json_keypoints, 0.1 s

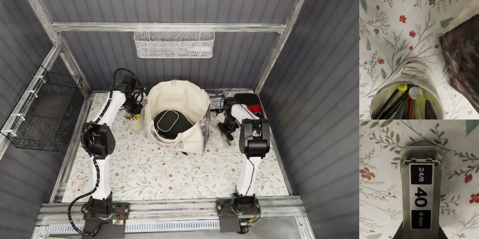R 389 -306 28, -1 0 -100, 32 -95 0, 23. L 483 190 133, 23 -12 -97, -67 -74 -7, 19. Camera -161 -16 970, 57 -3 -82, -3 -100 1
{"right": {"points": [390.8, -306.2, 148.3, 382.2, -285.6, 28.5, 396.2, -326.7, 28.2]}, "left": {"points": [454.9, 205.2, 249.2, 469.7, 176.2, 132.1, 495.6, 204.7, 134.7]}}

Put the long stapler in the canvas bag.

{"right": {"points": [390.8, -306.4, 148.3, 386.0, -296.7, 28.4, 392.4, -315.7, 28.3]}, "left": {"points": [454.1, 205.1, 248.5, 468.3, 176.0, 131.5, 493.4, 203.4, 133.7]}}
